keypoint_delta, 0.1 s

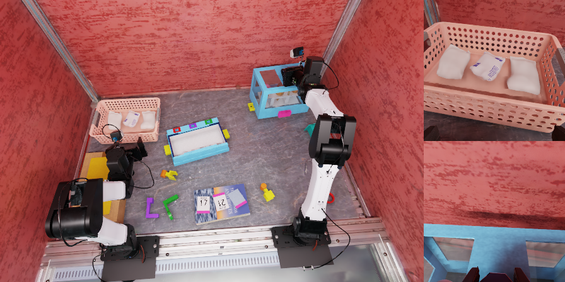R 310 683 779, -22 38 90, 97 2 23, 26. L -359 781 482, -18 29 94, 98 -5 20, 89. Camera 887, -2 85 53, 100 2 0

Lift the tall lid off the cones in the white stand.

R501477498524487512473485500
